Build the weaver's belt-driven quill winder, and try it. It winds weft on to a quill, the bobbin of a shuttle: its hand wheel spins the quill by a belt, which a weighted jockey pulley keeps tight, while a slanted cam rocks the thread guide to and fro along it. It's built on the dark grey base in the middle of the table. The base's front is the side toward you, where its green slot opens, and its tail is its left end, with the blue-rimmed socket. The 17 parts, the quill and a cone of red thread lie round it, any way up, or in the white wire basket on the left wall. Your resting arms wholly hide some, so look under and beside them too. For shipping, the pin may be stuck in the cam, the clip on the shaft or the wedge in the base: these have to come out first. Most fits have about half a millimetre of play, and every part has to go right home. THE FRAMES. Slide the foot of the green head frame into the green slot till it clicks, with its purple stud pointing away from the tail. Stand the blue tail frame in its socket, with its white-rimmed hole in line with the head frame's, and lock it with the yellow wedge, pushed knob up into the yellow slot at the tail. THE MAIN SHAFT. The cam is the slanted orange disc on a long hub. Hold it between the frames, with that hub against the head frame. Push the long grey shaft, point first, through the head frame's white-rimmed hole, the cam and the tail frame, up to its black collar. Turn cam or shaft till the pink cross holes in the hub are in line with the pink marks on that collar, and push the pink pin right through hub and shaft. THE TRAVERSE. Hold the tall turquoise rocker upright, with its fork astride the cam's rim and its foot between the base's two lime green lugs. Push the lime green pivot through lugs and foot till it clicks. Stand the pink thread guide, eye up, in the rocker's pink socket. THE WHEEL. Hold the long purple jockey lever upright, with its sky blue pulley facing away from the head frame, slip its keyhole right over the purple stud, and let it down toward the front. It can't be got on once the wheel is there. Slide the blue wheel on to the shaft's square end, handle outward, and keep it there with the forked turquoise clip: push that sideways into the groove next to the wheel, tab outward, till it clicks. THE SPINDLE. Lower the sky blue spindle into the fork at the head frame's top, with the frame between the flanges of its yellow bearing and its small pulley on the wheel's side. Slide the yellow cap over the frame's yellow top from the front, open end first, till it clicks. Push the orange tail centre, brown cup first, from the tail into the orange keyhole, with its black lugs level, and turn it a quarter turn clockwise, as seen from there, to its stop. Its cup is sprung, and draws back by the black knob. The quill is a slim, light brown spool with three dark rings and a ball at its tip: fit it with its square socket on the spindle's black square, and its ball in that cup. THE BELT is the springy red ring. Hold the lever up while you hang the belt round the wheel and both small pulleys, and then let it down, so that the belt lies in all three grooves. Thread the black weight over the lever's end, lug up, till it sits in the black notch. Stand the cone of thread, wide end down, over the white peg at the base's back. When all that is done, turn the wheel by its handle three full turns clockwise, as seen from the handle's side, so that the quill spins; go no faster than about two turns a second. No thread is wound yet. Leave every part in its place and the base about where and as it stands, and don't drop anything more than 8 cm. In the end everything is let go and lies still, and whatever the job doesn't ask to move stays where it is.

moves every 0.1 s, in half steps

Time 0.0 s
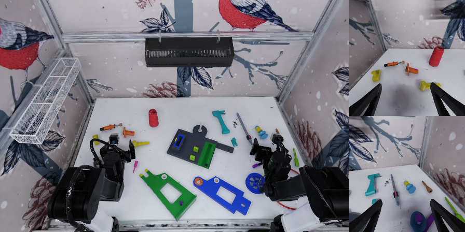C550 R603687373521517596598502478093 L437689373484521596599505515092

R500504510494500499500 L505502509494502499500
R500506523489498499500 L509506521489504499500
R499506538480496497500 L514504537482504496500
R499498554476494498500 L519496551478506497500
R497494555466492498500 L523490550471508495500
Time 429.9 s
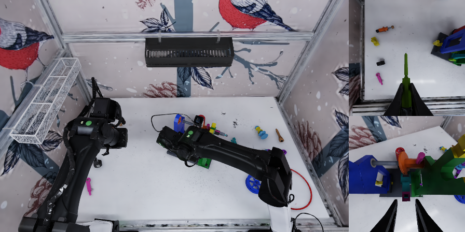C550 R522672362526571566592502461035 L448657351499591541600501501014

hold
R501504504500498500500
R503510508502496499500
R505514514
R502510519
R497500520505498506500
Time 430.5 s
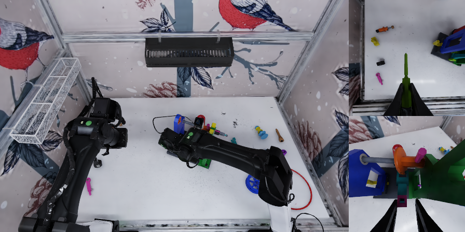C550 R524676363528571565593497463035 L448657351499591541600501501014

R495498519506498508500
R493498518506498508500
R493498518506498508500
R495494516506498508500
R494490512506500508500
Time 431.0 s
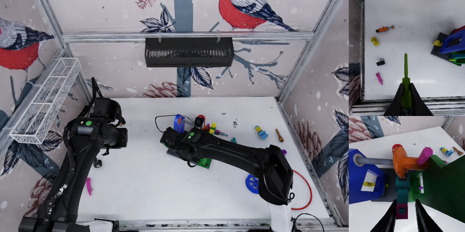C550 R525679365528571565593497463035 L448657351499591541600501501014

R492486509506500508500
R489484506505500509474
R491484505505500509474
R491484505505500509486
R498486501504500505495
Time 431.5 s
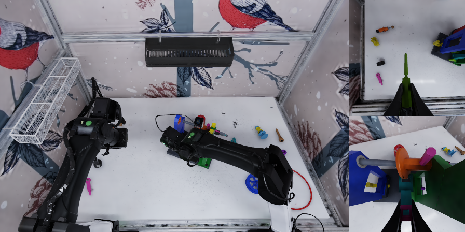C550 R524679366527570566593499463016 L448657351499591542600501501014

R500486500502500503495
R498486501502500503495
R498486501502500503504
R500486500
R498486501
R498488501
R498490501
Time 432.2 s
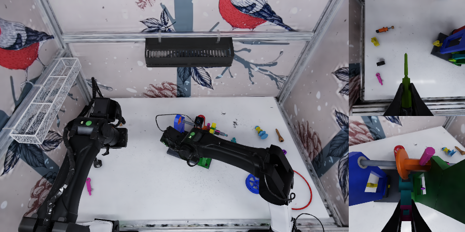C550 R524678366526570566593500463016 L448657351499591542600501501014

R498492501
R498496501
hold
hold
hold
R496498501 L506512488497508512500
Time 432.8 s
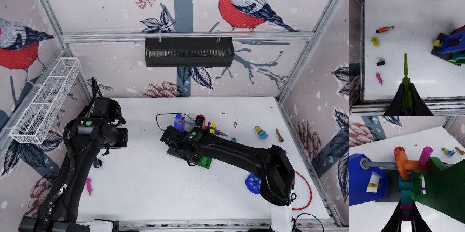C550 R524677366526570567593501463016 L448657351499591542600501501014

R493496498501502502500 L509524475495514524500
R493496498502504503500 L509542455493526543500
R494498499502506503500 L502548440497532558500
R494502499502506503500 L489542433506540576500
R493504498503506500500 L476536435511546587500
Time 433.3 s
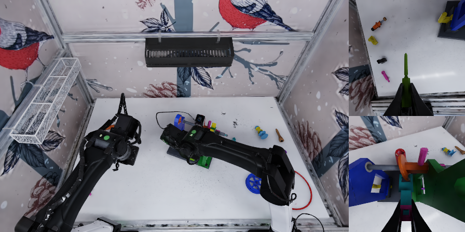C550 R523675366525570567592503462016 L453669340483591538593527477014

R495510496 L467524450519546591500
R496512498 L460514465524544590500
R498518497 L463500481528538579500
R498518497 L467492490532534571500
R498518497 L476484498533530560500
